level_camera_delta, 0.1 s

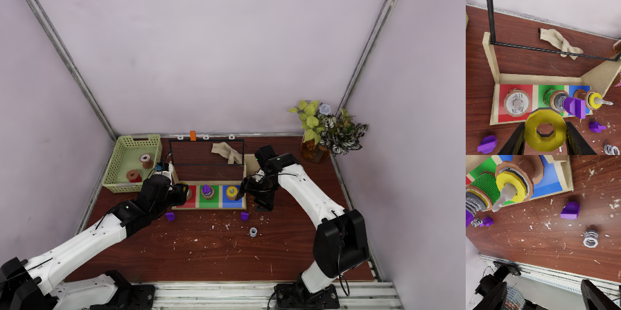R 45 729 377, -47 88 -5, 85 43 -30, 76. L -195 703 422, 27 61 75, 95 -31 -8, 39. Camera 900, -1 77 63, 100 1 0

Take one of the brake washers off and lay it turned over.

R478457508494489530501 L525476496514508474461
